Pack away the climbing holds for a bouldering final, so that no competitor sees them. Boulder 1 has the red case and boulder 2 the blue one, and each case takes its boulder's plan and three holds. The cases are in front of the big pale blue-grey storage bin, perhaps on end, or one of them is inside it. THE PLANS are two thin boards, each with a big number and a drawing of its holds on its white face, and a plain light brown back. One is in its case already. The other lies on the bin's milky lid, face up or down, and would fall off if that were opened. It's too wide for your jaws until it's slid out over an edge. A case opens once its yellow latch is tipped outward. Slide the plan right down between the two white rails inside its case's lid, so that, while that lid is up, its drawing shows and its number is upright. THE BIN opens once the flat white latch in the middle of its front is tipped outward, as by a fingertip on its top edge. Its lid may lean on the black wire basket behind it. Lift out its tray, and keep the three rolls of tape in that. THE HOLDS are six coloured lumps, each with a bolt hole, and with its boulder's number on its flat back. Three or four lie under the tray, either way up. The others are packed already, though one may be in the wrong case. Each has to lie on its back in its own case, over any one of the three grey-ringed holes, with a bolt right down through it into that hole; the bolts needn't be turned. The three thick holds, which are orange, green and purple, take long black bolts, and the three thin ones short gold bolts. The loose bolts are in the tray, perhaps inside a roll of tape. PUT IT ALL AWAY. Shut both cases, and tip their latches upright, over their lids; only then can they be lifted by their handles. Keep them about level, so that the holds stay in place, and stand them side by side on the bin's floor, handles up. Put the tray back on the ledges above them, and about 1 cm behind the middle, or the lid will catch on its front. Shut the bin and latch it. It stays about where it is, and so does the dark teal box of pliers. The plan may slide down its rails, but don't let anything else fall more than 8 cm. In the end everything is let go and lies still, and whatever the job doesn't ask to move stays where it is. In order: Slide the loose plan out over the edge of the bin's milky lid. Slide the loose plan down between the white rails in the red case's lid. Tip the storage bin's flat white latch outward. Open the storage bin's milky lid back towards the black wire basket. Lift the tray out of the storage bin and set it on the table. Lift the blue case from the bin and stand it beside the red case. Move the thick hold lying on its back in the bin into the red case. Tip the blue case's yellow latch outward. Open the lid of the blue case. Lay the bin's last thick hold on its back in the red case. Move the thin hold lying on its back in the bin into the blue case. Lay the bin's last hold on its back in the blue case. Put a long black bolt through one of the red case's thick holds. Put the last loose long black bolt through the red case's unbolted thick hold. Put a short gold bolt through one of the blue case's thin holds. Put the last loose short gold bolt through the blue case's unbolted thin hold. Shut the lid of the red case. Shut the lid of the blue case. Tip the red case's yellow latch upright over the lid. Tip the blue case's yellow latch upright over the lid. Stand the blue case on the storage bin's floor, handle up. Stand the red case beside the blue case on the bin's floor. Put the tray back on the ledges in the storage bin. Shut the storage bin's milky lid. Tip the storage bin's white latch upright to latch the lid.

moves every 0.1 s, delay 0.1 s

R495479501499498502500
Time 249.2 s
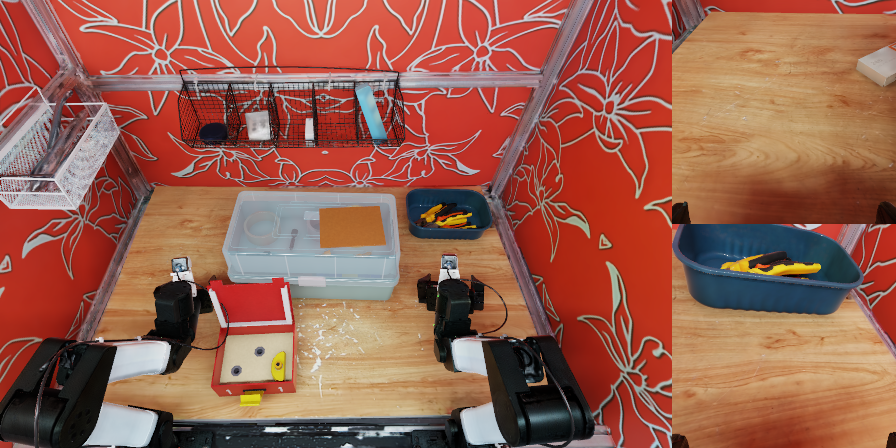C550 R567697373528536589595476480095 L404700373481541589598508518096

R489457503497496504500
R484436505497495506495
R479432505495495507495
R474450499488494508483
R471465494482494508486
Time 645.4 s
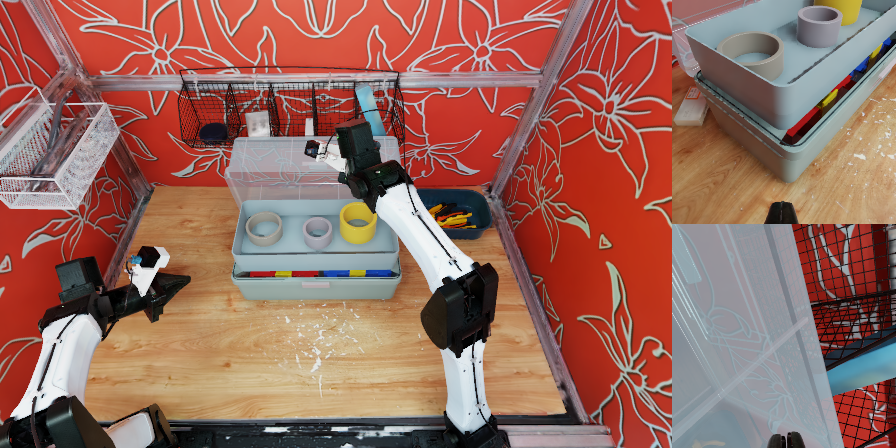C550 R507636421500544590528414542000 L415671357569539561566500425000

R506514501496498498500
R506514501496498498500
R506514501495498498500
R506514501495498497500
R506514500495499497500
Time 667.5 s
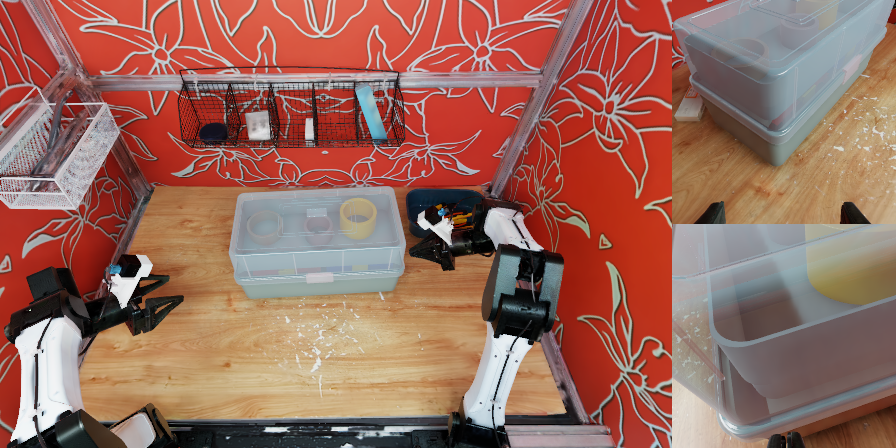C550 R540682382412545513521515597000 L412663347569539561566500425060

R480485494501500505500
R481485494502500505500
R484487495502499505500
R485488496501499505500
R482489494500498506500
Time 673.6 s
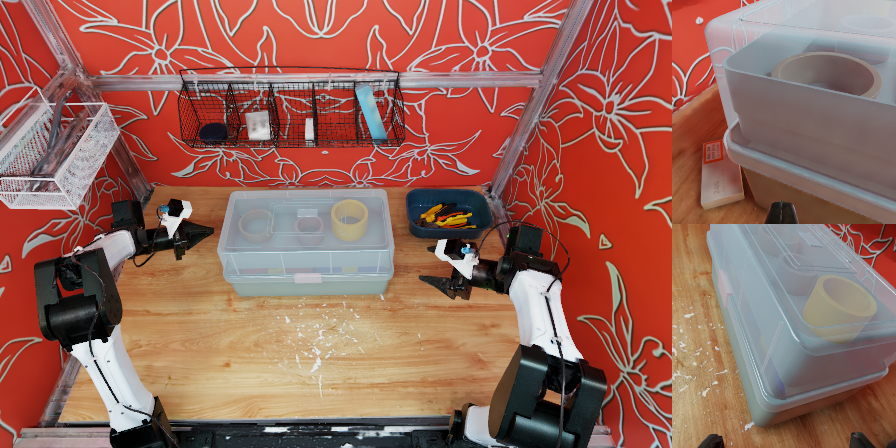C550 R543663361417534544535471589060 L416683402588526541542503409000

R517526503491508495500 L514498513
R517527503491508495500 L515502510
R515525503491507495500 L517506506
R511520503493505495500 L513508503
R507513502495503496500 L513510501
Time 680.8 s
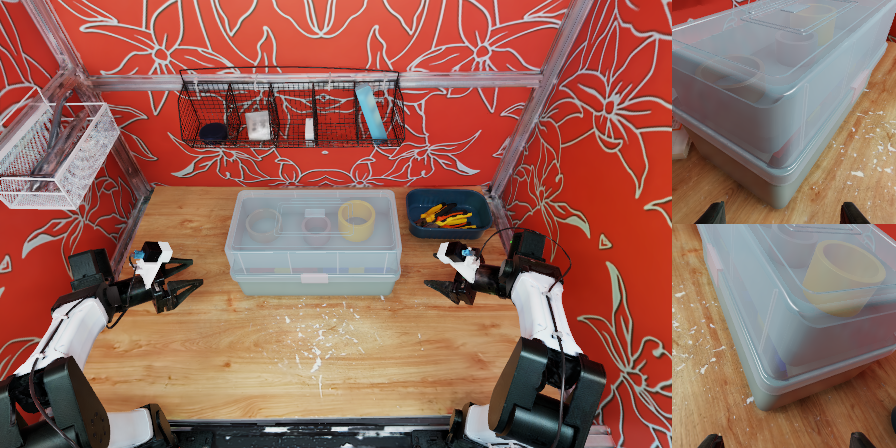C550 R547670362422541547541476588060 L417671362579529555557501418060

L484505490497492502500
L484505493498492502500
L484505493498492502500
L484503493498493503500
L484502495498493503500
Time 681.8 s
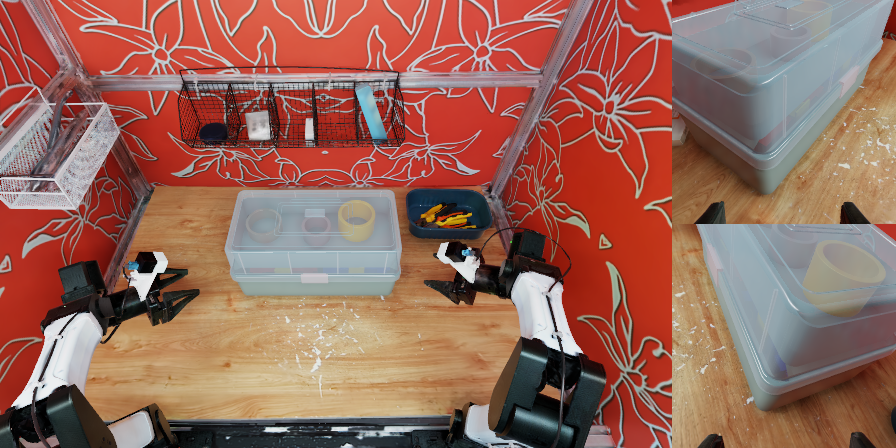C550 R547670362422541547541476588060 L417670355576530557560500420060

L484504503499494502500
L488503502499495502500
L493502502499497501500
L497502502
L498501501
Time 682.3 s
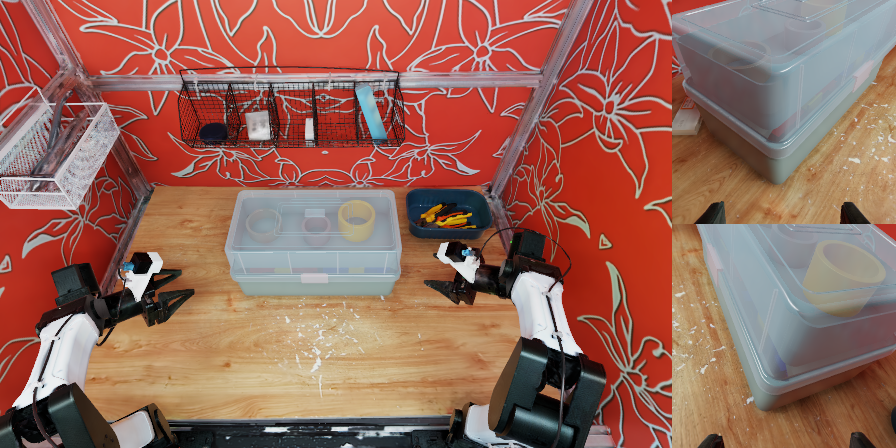C550 R547670362422541547541476588060 L413671356573532560564500423060

hold
hold
hold
hold
hold
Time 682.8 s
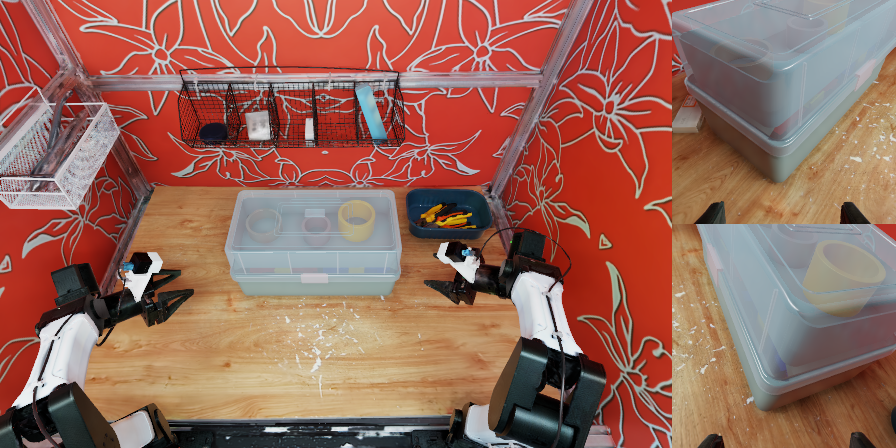C550 R547670362422541547541476588060 L413671356573532561564500423060

hold
hold
hold
hold
hold
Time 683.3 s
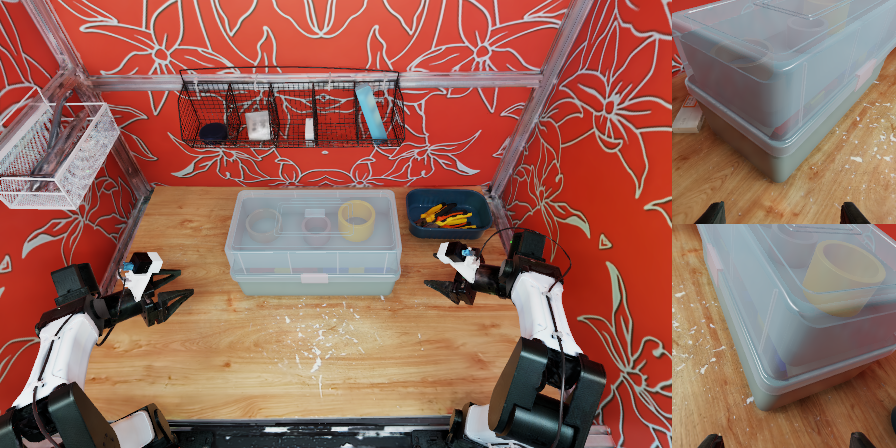C550 R547670362422541547541476588060 L413671356573532561564500423060

hold
hold
hold
hold
hold
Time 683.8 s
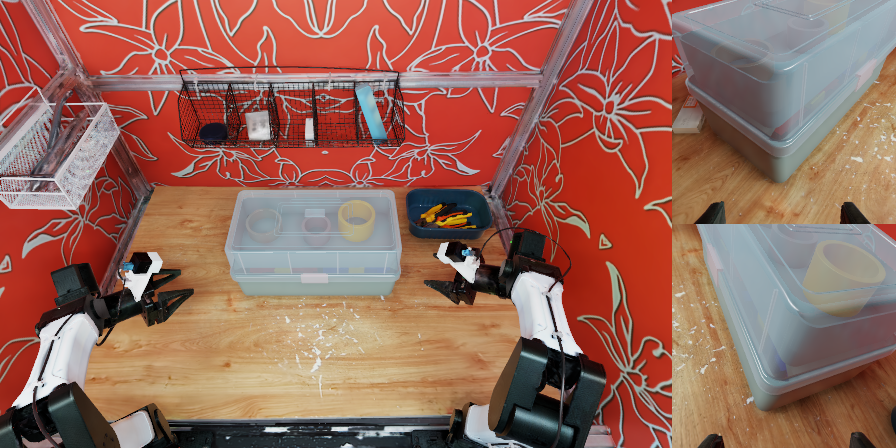C550 R547670362422541547541476588060 L413671356573532561564500423060

done
